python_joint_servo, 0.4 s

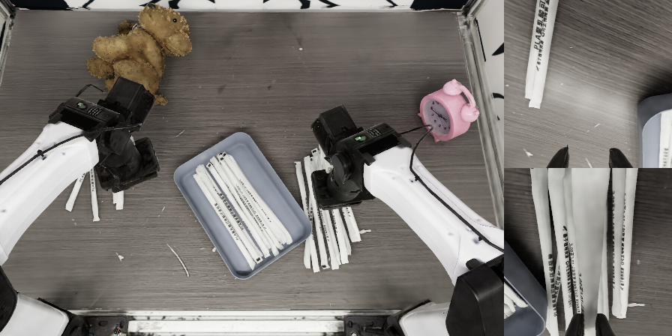R joints 25 93 64 -62 -1 16, 249 -189 80, -2 0 -100, 16 -99 0, 7. L joints -21 99 74 -63 0 -45, 285 187 93, 0 0 -100, 39 -92 0, 27. Camera 52 -29 843, 32 0 -95, 0 -100 0
right.servo_j([0.438, 1.622, 1.119, -1.074, -0.012, 0.274])
right.gripper.move(0.007)
left.servo_j([-0.372, 1.724, 1.290, -1.091, -0.008, -0.777])
left.gripper.move(0.027)

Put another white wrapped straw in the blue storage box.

right.gripper.move(0.005)
left.servo_j([-0.177, 1.714, 1.250, -1.079, -0.008, -0.488])
